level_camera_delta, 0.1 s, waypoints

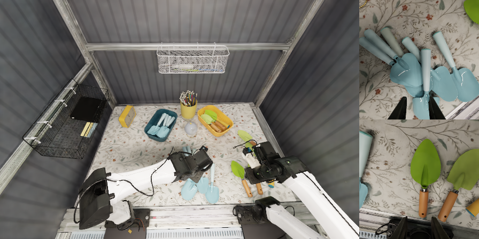R 329 679 200, -5 98 17, 97 1 22, 34. L 68 675 230, 27 91 31, 79 -2 -62, 31. Camera 799, -1 78 63, 100 1 0

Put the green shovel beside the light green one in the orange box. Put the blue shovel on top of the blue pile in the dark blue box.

R507511477500501499501 L506506484503495501502
